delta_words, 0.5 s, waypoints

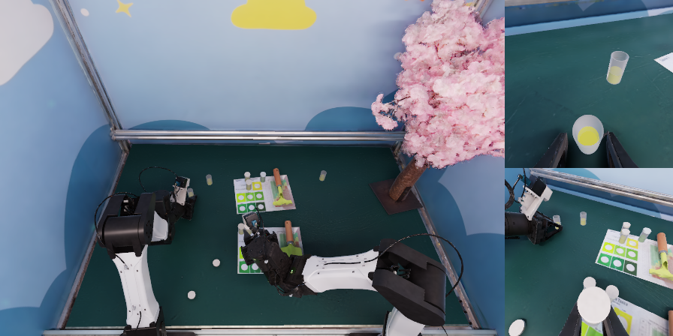R 1 777 410, -37 41 83, 90 -6 43, 19. L -219 882 606, 29 43 86, 95 0 -32, 38. Camera 895, 1 76 65, 100 -1 0

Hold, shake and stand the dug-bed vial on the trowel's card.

R left 20 down 70 away 15 tipnear 1 cw 3 tipleft 6 close 12 L right 1 up 1 tipaway 0 open 1
